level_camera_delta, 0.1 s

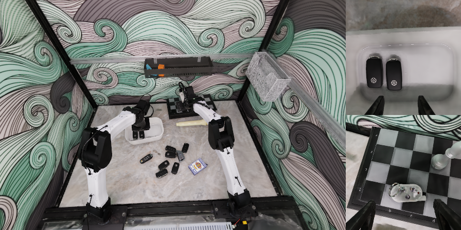R 55 759 731, -24 74 63, 94 1 35, 73. L -202 764 542, -7 94 33, 98 1 18, 42. Camera 856, -1 76 65, 100 2 0

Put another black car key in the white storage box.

R502484492500499499501 L518463469496507501501
